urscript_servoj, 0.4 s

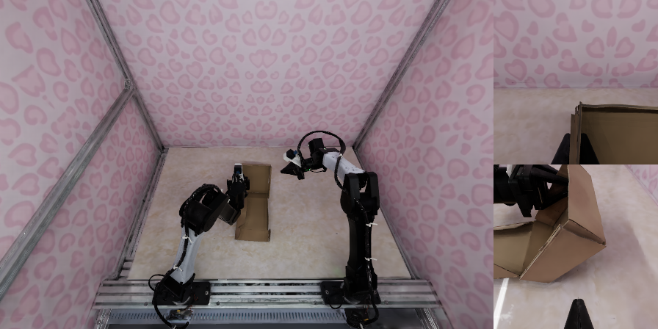R joints 6 134 110 -47 -58 -68, 483 -106 114, 7 86 -50, 100 -9 -2, 0. L joints -32 127 52 71 -30 -1, 490 106 106, 100 -1 -6, -1 -100 0, 10. Camera -113 73 892, 63 0 -77, 0 -100 0
servoj([0.1064, 2.3428, 1.9134, -0.8239, -1.0063, -1.1897]) # right
rq_move(255) # right
servoj([-0.5530, 2.2131, 0.9151, 1.2467, -0.5263, -0.0243]) # left
rq_move(228) # left

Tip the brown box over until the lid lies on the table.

servoj([-0.5520, 2.2100, 0.9118, 1.2240, -0.5251, -0.0284]) # left
rq_move(207) # left
